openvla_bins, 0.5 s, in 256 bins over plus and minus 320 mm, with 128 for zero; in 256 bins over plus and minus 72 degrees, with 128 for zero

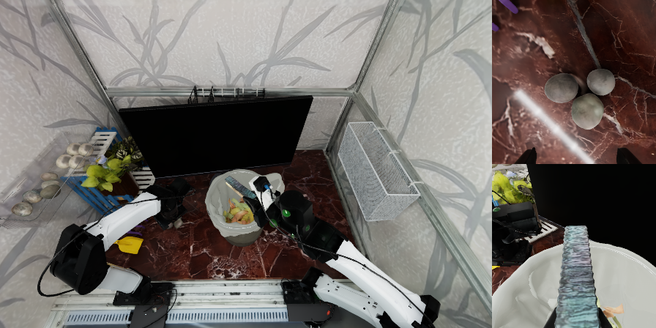R 10 105 638, -70 -31 64, 68 -56 47, 23. L -307 225 842, -23 48 85, 68 -54 49, 60. Camera 894, 0 -65 -76

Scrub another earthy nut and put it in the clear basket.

128 128 128 128 128 128 0 129 131 130 125 128 129 163
